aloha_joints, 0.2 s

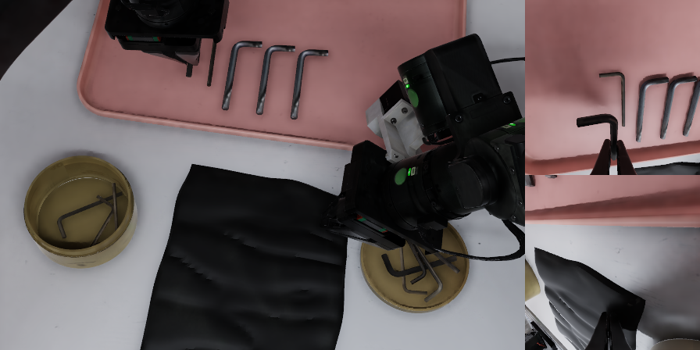R joints 24 101 50 -17 -28 41, 290 -85 17, 10 58 -81, -16 -79 -59, 0. L joints -26 143 134 -71 6 -20, 452 53 51, 8 -16 -98, -14 -98 15, 5. Camera 3 1 701, 44 -3 -90, -1 -100 3
[-0.460, 2.502, 2.335, -1.247, 0.110, -0.349, 0.05, 0.422, 1.767, 0.880, -0.293, -0.480, 0.714, 0.00]

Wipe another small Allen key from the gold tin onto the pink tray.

[-0.461, 2.496, 2.329, -1.249, 0.109, -0.349, 0.00, 0.422, 1.771, 0.883, -0.316, -0.463, 0.706, 0.00]
